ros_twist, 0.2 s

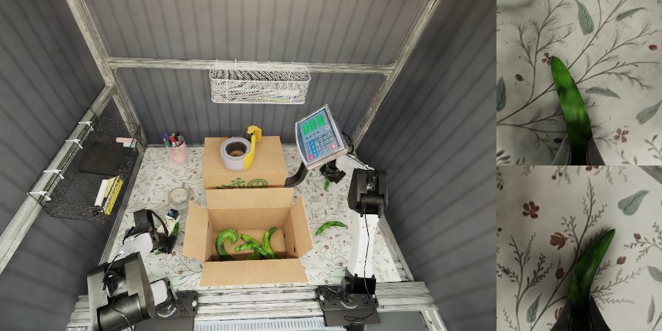R 516 -400 14, 26 -32 -91, -78 -62 -1, 13. L 223 334 14, 37 -17 -92, -39 -92 1, 13. Camera -120 69 897, 63 -5 -77, -4 -100 3

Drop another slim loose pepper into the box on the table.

right_twist: {linear: {x: -0.002, y: -0.001, z: 0.001}, angular: {x: 0.00, y: -0.01, z: -0.01}}
right_gripper: {position: 0.000}
left_twist: {linear: {x: -0.001, y: 0.002, z: 0.000}, angular: {x: -0.02, y: 0.01, z: -0.01}}
left_gripper: {position: 0.000}
